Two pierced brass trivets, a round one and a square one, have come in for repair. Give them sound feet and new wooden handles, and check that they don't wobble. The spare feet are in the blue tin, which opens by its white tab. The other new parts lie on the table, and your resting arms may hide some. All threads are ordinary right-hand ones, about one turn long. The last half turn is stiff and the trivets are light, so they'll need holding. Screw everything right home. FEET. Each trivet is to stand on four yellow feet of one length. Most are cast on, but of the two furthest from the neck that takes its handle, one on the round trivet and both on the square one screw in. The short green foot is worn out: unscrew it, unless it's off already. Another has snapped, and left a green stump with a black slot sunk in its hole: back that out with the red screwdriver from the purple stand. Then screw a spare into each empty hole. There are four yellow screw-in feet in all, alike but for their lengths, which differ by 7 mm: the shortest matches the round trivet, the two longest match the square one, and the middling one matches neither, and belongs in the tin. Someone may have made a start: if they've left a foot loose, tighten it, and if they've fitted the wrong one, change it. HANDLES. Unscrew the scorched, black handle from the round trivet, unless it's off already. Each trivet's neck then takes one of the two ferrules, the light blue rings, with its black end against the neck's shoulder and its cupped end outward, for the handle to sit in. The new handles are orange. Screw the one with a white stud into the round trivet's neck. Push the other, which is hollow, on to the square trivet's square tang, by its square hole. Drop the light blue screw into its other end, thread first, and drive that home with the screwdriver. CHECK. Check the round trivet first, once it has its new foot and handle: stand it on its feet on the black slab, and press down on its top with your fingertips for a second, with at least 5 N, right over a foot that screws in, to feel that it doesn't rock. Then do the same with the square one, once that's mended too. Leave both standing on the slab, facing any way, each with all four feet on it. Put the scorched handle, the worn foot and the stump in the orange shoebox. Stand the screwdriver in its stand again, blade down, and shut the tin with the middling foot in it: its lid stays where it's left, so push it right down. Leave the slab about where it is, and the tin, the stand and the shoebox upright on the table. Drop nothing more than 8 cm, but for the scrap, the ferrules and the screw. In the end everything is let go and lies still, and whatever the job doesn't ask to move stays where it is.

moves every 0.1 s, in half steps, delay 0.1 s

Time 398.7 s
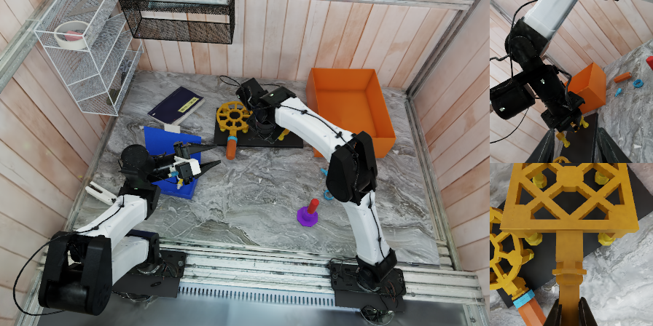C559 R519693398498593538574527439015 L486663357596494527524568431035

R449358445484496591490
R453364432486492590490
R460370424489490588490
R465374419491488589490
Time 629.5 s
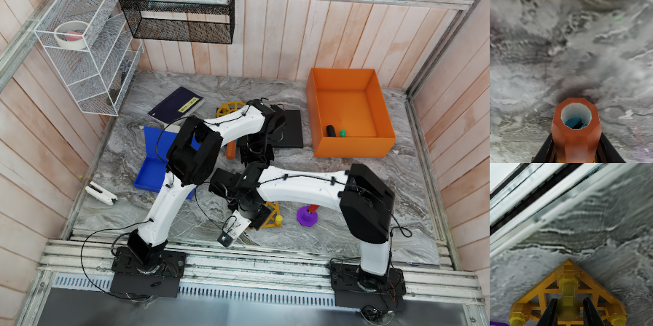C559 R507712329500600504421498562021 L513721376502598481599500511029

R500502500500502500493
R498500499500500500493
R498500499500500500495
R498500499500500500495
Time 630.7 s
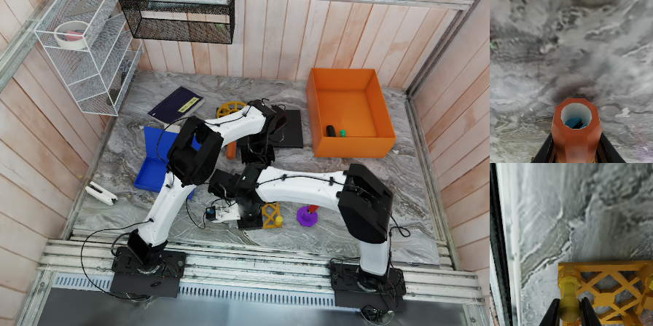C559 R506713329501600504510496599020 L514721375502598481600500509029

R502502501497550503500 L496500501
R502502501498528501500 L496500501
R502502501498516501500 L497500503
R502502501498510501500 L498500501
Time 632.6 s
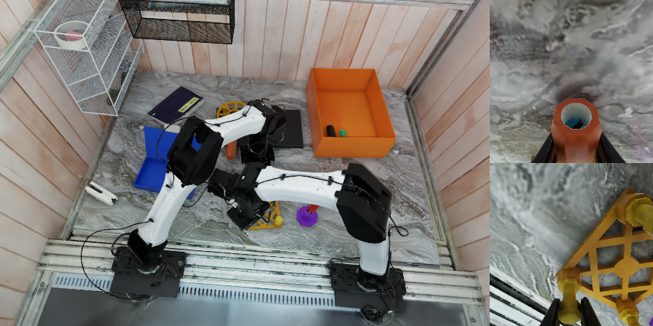C559 R506713330502600503577497564019 L514721375501598481599501510029

R504500499
R504500501
R504500501
R504500499
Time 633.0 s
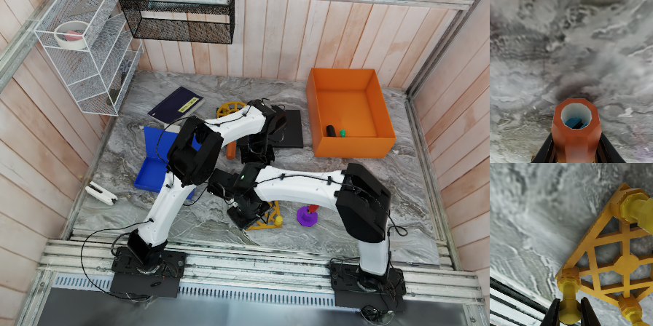C559 R506713330502600503579497561019 L513721375501598481599501511029

R504500499
R504500499
R503500497
R503500497
R503500497501496498521
R503500497501496498521
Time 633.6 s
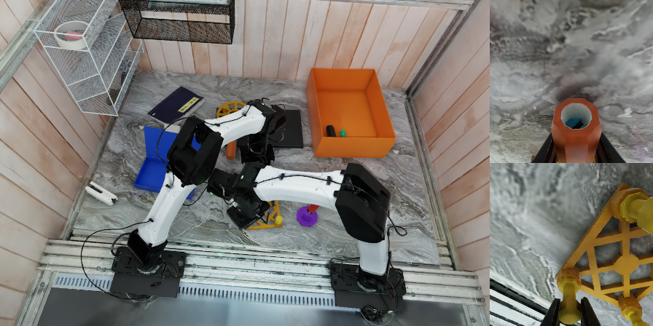C559 R507713330503600503579496561027 L513721376501598482599501511029

R500500500500496500512
R494498505 L504502493
R494498507 L505502491
R494498507 L505502491
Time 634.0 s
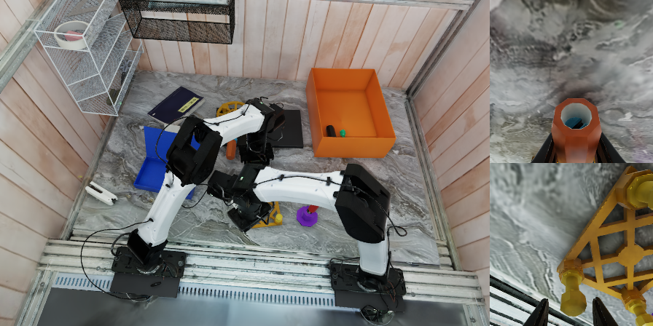C559 R507713329505600502578495562039 L513721377501598482599501512029

R494488507508500515500 L504502493
R491478508514500525500 L504502495
R498462506512502524500 L502502494
R495440509510502522500 L501502496
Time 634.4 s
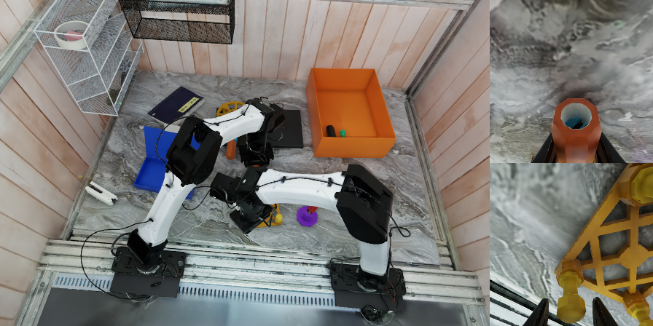C559 R510714328502600503578496563039 L513721377501598482599501512029

R502438513509504517500 L501502496
R521452513507508512500 L501502496
R535464510502536509500
R545474509496566507500
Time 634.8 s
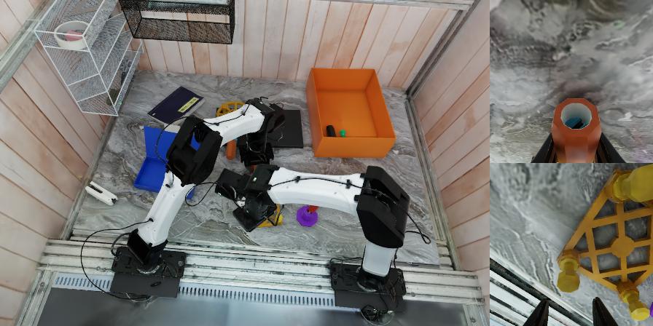C559 R511708328496600506580499560039 L513721377501598482599501512029

R547480510492592506500
R550484506491608503500
R551484503491614503500
R551482503493618504500
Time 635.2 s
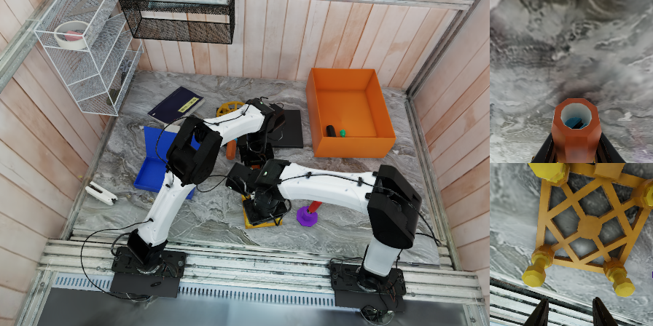C559 R517708330499600503598500520039 L513721377502598482599501512029

R550482500493618502500
R549480502493618502500
R544482500494604500500
R542484500496594501500
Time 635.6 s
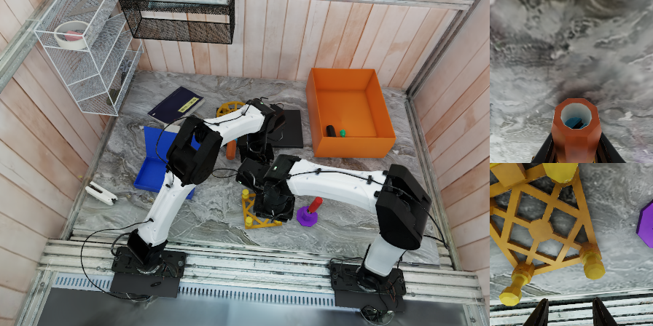C559 R524707331501600499594499467039 L513721376501598482599501511029

R532486499498570499500
R526486497498554499500
R518486497500534500500
R515486498499522502500
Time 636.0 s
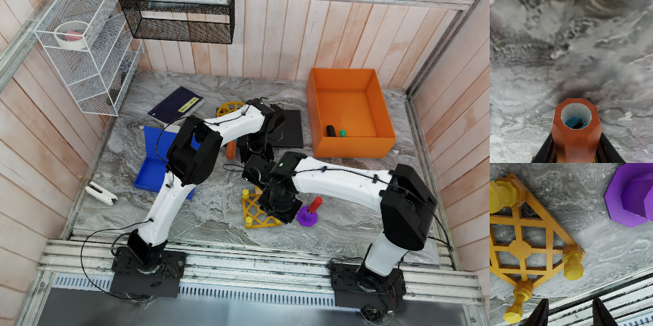C559 R527707331502600497582497442039 L513721376501598482599501511029

R513486498501514502500
R513486498502510501500
R511486499502508501500
R511488499502506501500
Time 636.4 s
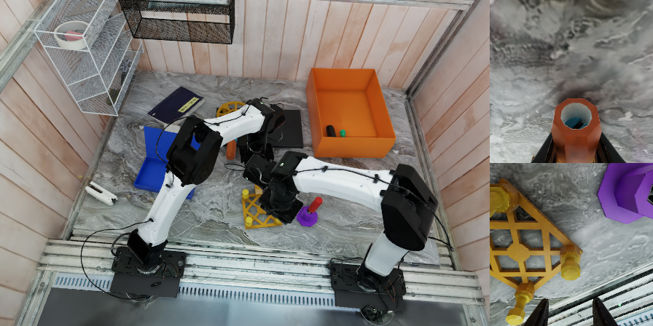C559 R527706331501600497579497439039 L513721376502598482599501511029

R511488499
R508494500
R506498502
hold
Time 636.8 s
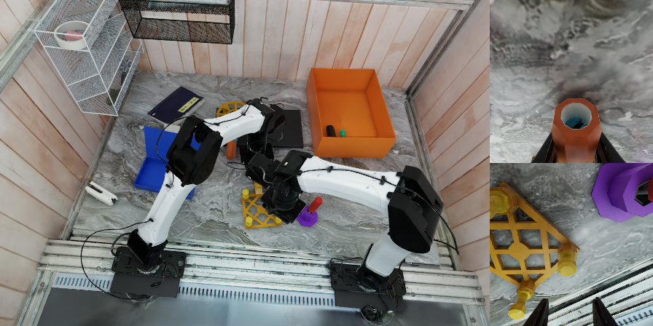C559 R528705331500600498578498438039 L513721376502598482599501511029

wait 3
R501512504
R502520507501500502500
R500536513503498505500
R496544520505496510500
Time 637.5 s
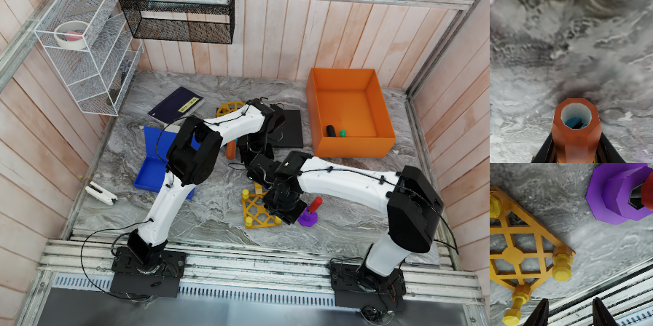C559 R531708330502600496577496437039 L513721376502598482599501511029

R487542521505496510500
R481536522505494510500
R476526518505494510500
R480526513502494507500
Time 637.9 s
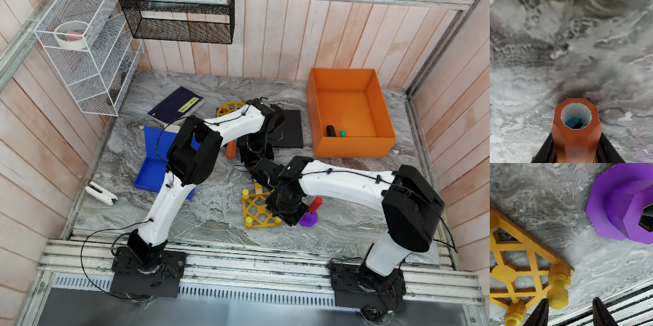C559 R531712332499600498577500437039 L513721376502598482599501511029

R485522508501496504491
R488516507501496502491
R488512505501496502482
R488512505499496502482
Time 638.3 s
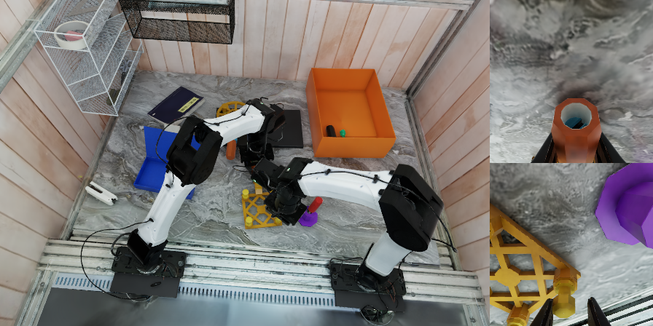C559 R530714333498600499578501437024 L513721376502598482599500511029

R491512503499496502484
R494512500498496499487
R494510500498496499488
R494510500498496499492
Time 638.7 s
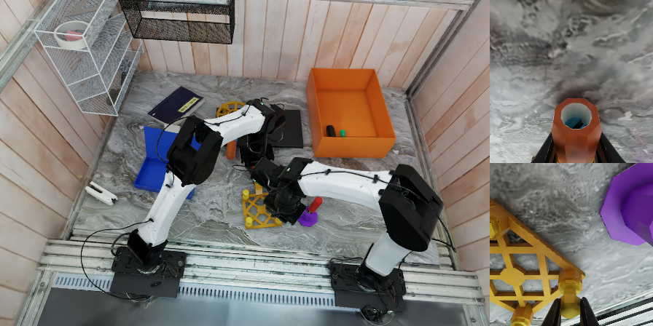C559 R530714333498600500578502437018 L513721376502598481599500511029

R494510500498498499492
R494510500500452500492
R494508500502408499490
R496508501502370499490
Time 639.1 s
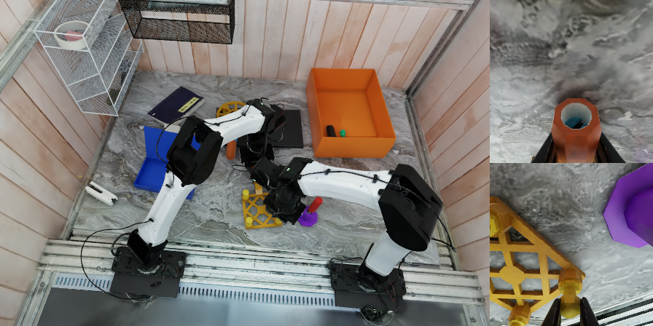C559 R530714333498600500586502450018 L513721376502598481599500511029

R496508501502352499490
R496508501503342497490
R496506499505338497490
R496506499505336497490
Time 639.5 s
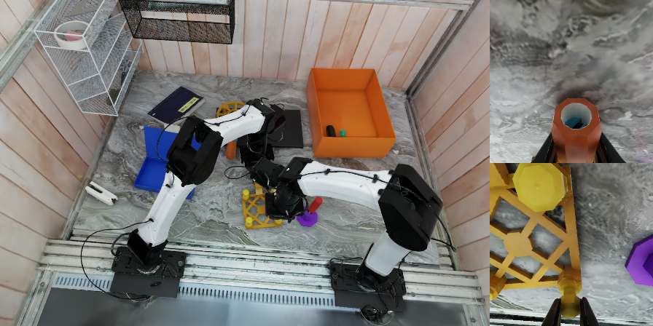C559 R529714333497600500598503518018 L513721376502598481599500511029

R498506501505334497490
R499506502505334497490
R499506502505332497490
R499506502507332498490
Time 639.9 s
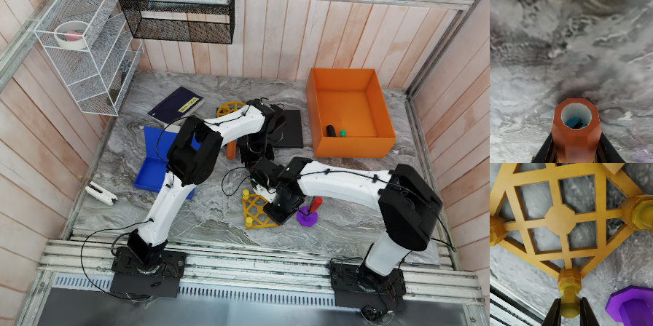C559 R529714333497600499557502582018 L513721376502598481599500511029

R500506500507332496490
R500506500507332496490
R502506501507332496490
R503506503507332496490
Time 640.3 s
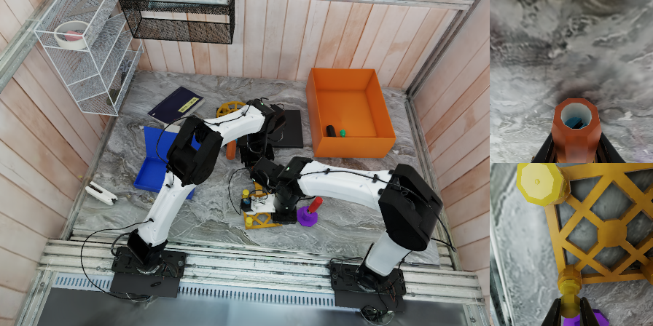C559 R529713332497600499482501598018 L513721376502598481599500511029

R503506503507332496490
R503506503507332496490
R503506503509332497490
R501506502507378498521
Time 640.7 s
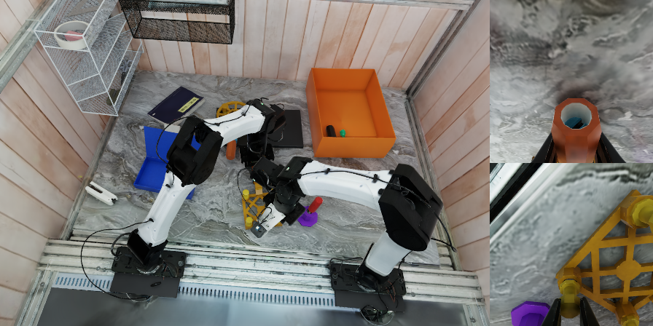C559 R530713332497600498417499556018 L513721376502598481599500511029

R501508504504424499521
R499506504502462499515
R498502499502480501500
R498498499499490502500
